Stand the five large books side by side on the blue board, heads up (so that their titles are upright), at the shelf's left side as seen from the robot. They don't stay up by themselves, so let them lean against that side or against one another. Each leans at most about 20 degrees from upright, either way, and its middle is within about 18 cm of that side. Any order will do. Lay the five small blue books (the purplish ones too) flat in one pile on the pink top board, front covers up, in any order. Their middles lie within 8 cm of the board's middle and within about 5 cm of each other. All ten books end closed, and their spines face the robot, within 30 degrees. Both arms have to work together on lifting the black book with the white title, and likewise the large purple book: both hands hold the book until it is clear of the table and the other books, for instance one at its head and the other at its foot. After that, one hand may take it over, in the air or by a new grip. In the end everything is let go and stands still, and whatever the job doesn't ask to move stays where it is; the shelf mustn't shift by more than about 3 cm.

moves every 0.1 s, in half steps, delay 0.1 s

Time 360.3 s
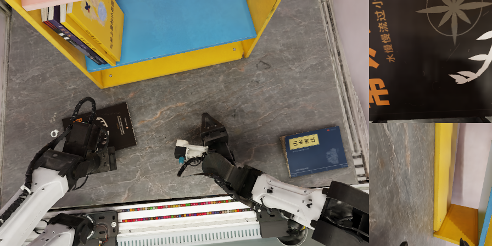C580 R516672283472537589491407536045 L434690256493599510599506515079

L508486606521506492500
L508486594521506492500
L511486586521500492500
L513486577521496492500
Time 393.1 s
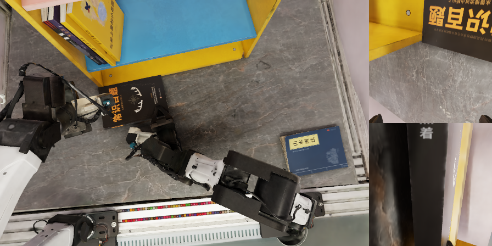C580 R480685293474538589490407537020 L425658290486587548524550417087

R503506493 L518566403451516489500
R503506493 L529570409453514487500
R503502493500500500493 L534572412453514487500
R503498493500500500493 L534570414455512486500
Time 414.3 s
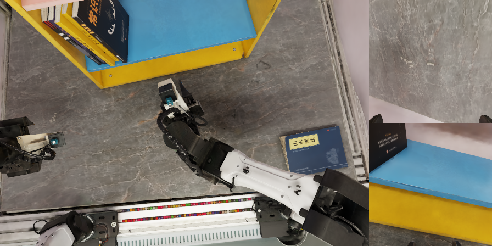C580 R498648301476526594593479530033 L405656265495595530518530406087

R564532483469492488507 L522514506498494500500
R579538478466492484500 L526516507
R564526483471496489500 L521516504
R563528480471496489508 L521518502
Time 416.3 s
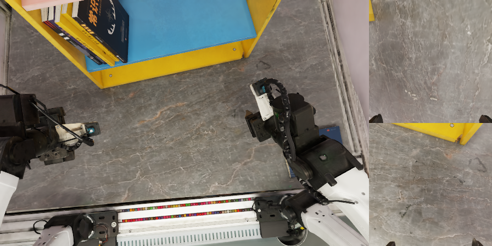C580 R555659286488579560589483541066 L423660272496595530518531407087

R558516442470496494508 L524524506496494501500
R570510440471498496500 L530526506496496501500
R553506449475496497500 L521524504496496501500
R548506444475496497505 L519524504496494503500
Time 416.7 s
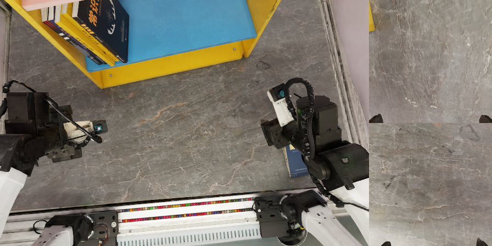C580 R567661280491586551591486540073 L427662273497595530518530406087

R550506441473496497505 L522524506496494503500
R561504437473500499500 L530526508496496503500
R547500448478498500500 L522524506498494502500
R543502447478498500500 L522522508498494502500
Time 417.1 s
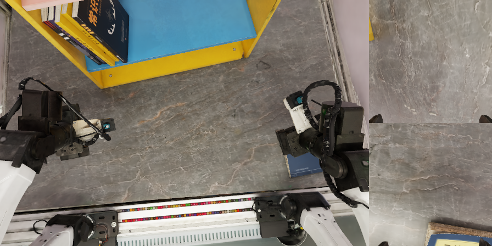C580 R576663273495590542592488537078 L430663274496596529518530406087

R544504445478498500500 L524522508498494502500
R555506438476502501500 L530524508496496503500
R539504450480500502500 L522520508498494502500
R534510446480498502500 L520516508501494504500
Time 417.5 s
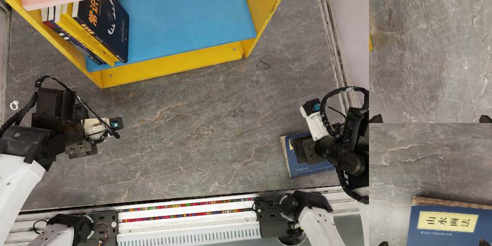C580 R586665266498594534594490532078 L435665275496596529518529406087

R536516444478498502500 L521514512501494504500
R549524436476504503500 L527516513501496504500
R528522446478500504500 L519514513
R521530439475498507500 L519510515503494504500
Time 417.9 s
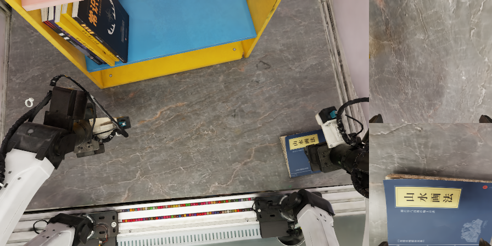C580 R596666260503596529596489526078 L438667276496596528518528406087

R520540433473498507500 L520508517503494504500
R525542430471504508500 L521508516503496504500
R522544424471504508500 L521508516503496504500
R522544422471502508500 L520508517505496503500
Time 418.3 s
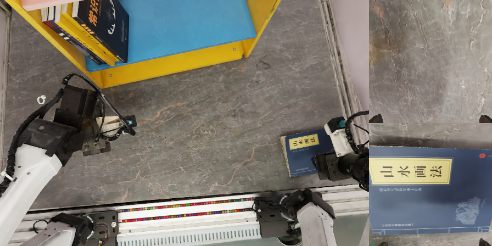C580 R603672252504598519597492521078 L442669277495596528519528406087

R514538434475500507500 L515506515505496503500
R509534439475498507500 L515506513503496504500
R505532444477498509500 L513504514503496504500
R503532442477500509500 L515504513
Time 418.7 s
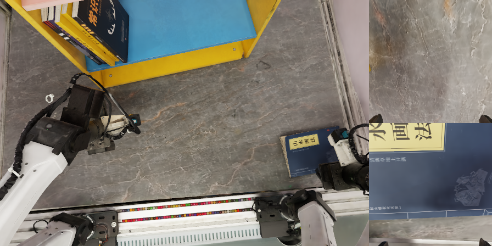C580 R607677244504599511598495517078 L444669278495596528519528406087

R495524454481498508500 L510504510
R488524470485496509500 L506504509
R484526479489496508500 L502504508
R482530483491496508500 L502504508
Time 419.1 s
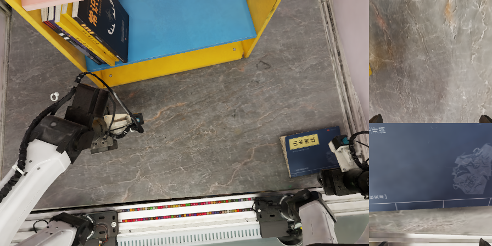C580 R609680240504600506599495516078 L445669278495596528519529406087

R482528483491496508500 L501504506
R483520485491498508500 L501504506
R485518487491498508500 L501502506
R483520485492498510500 L501500504
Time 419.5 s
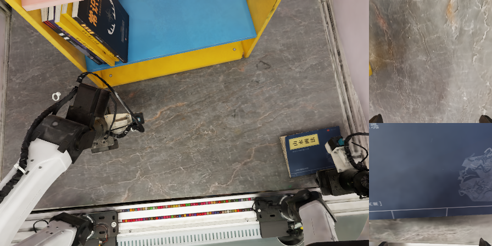C580 R609684240504600506598495517078 L445670279494596528519529406087

R480522483490498510500
R480520483492500510500
R481514485492500510500
R481510485492500510500
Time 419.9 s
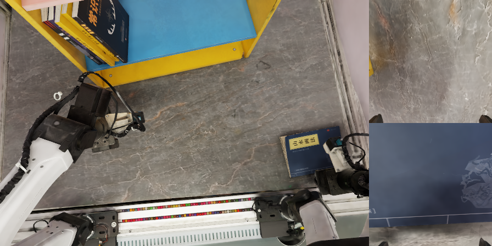C580 R610686240504600506598495517078 L445670279493595529520530407087

R480506483492500510500
R479506484492498510500
R476506482490500512500
R476506482490498512500
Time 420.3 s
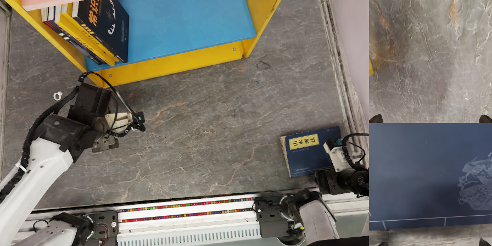C580 R610687240504600506598495517078 L445670279493595529520530407087

R479504484492498510500
R481502485493498507500
R488500490495500505500
R493500493
